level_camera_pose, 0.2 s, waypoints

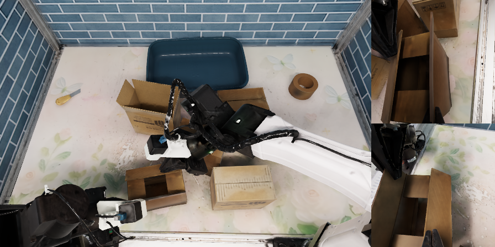R -59 544 177, -74 62 -26, -28 7 96, 0. L -134 550 95, 62 70 36, 18 32 -93, 2. Camera 715, -2 88 48, 100 2 0
R485636294426562474472507596000 L466638274562570536518532407002

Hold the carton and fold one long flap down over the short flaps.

R486642293430564469472516595000 L466638274562570536518532407000
